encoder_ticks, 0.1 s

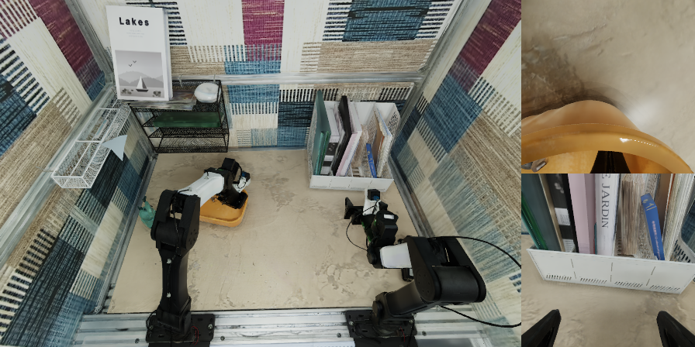R joints -3 87 15 61 -1 -2, 377 -316 110, 97 -2 -22, -1 -100 3, 89. L joints -17 121 89 -45 11 12, 421 140 24, 13 -25 -96, -52 -84 15, 3. Camera -106 52 891, 62 0 -78, -2 -100 -1
2017,3042,2218,2740,2031,2025,89,1853,3429,3065,1535,2173,2189,3

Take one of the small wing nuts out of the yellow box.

2017,3042,2218,2740,2031,2025,89,1864,3394,3016,1545,2173,2201,0
